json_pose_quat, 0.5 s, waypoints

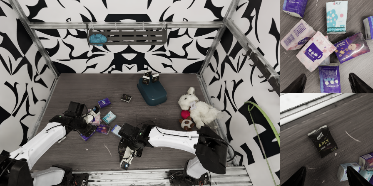R 131 5 71, 3 35 -94, 36 87 34, 66. L 268 224 82, 38 -17 -91, -67 -73 -14, 72. Camera -117 -31 879, 61 -4 -79, -4 -100 2
{"right": {"position": [0.131, 0.005, 0.071], "rotation": [0.015, -0.181, -0.967, -0.176], "gripper": 0.066}, "left": {"position": [0.268, 0.224, 0.082], "rotation": [0.009, 0.906, -0.366, 0.213], "gripper": 0.072}}

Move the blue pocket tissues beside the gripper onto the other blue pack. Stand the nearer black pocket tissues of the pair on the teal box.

{"right": {"position": [0.102, 0.014, 0.056], "rotation": [-0.007, -0.002, -1.000, -0.020], "gripper": 0.067}, "left": {"position": [0.241, 0.247, 0.061], "rotation": [0.045, 0.916, -0.377, 0.128]}}
